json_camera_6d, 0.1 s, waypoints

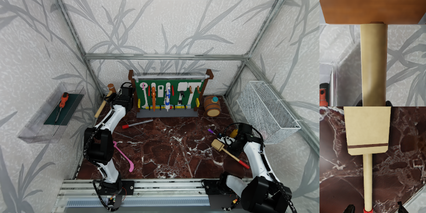R 451 264 812, 17 43 89, 66 -72 23, 43. L -338 -41 827, -88 -16 44, 25 64 73, 19. Camera 883, 1 -64 -77
{"right": {"position": [0.451, 0.264, 0.812], "rotation": [-0.731, -0.548, 0.406, 0.661, -0.716, 0.225], "gripper": 0.043}, "left": {"position": [-0.338, -0.041, 0.827], "rotation": [0.396, -0.752, 0.527, 0.249, 0.641, 0.726], "gripper": 0.019}}

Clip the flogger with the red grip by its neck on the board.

{"right": {"position": [0.449, 0.278, 0.813], "rotation": [-0.731, -0.537, 0.422, 0.665, -0.700, 0.260], "gripper": 0.041}, "left": {"position": [-0.338, -0.040, 0.829], "rotation": [0.395, -0.748, 0.533, 0.246, 0.645, 0.723], "gripper": 0.000}}
